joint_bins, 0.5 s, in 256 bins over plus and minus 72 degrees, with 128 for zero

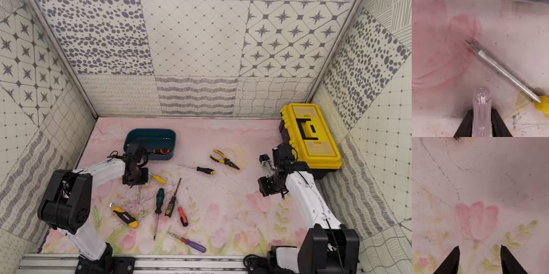R joints 0 75 57 -59 -3 -16, 257 -295 113, 22 6 -97, 26 -97 0, 50. L joints -12 100 57 -33 -5 -17, 337 244 14, 24 2 -97, 10 -100 0, 23. Camera -119 -42 902, 63 -1 -78, 0 -100 1

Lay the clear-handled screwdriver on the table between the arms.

128 128 128 128 128 128 138 128 122 136 110 128 128 9
